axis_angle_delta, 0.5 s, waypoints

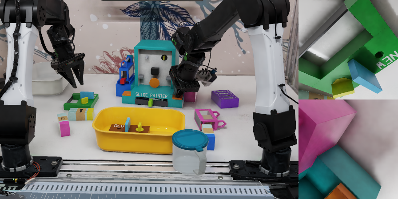R 385 -97 49, 43 22 -88, -81 -34 -48, 0. L 392 243 84, -3 -31 -95, 68 -70 21, 25. Camera -704 -27 467, 93 2 -37, 3 -100 0

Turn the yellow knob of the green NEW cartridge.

right position: 0.1 0.0 -0.5; rotation: -0.57 0.58 -0.59 0.5
left position: -1.5 -0.8 1.1; rotation: 0.20 -0.21 -0.96 48.2; gripper: 2.5
